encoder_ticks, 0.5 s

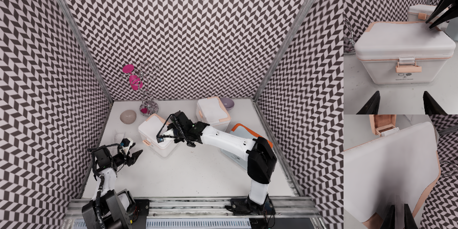R joints 51 109 89 -26 1 -69, 336 101 172, 45 54 -71, 70 28 65, 10. L joints 30 60 20 -7 65 44, 262 276 132, 70 -65 -31, -68 -73 1, 60. Camera -109 62 878, 63 2 -78, 0 -100 -3
2626,3286,3065,1752,2057,1263,10,2385,2731,2279,1970,2788,2543,60

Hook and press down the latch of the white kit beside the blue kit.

2630,3262,2990,1799,2045,1280,10,2385,2738,2276,1974,2806,2548,61
